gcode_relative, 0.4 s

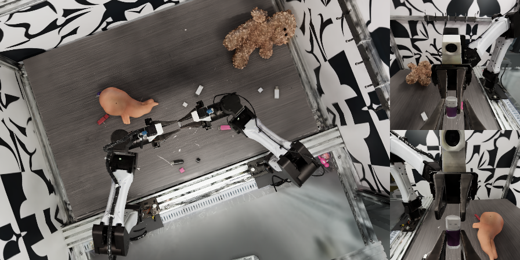R 262 -12 270, 0 100 -1, 100 0 -1, 16. L 259 15 297, -4 -100 -5, -100 4 2, 24. Camera 172 -28 1389, 5 -1 -100, -34 -94 0

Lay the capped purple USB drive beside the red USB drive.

T1 G91 G1 X0.2 Y-0.1 Z-0.5 A0.0 B0.0 C0.1 S9.2
T2 G91 G1 X1.2 Y-0.1 Z-0.5 A0.0 B0.0 C0.5 S2.2
